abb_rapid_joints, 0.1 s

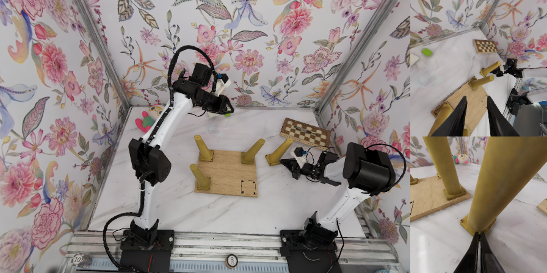R joints -25 109 32 20 -64 -53, 335 -288 28, 58 73 -36, 77 -63 -2, 5. L joints -26 120 132 -62 34 -4, 418 -8 299, 24 -73 -64, -63 -62 47, 34. Camera -148 75 858, 61 1 -79, 0 -100 -1
T_ROB_R: MoveAbsJ [-24.9,109.4,32.1,19.6,-64.4,-53.0], vmax, fine, tool0;
T_ROB_R: g_MoveTo 4.9;
T_ROB_L: MoveAbsJ [-26.0,120.1,131.8,-62.2,33.7,-4.2], vmax, fine, tool0;
T_ROB_L: g_MoveTo 34.3;

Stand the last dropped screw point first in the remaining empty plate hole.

T_ROB_R: MoveAbsJ [-24.6,110.5,31.8,21.0,-64.1,-52.5], vmax, fine, tool0;
T_ROB_R: g_MoveTo 0.6;
T_ROB_L: g_MoveTo 33.6;
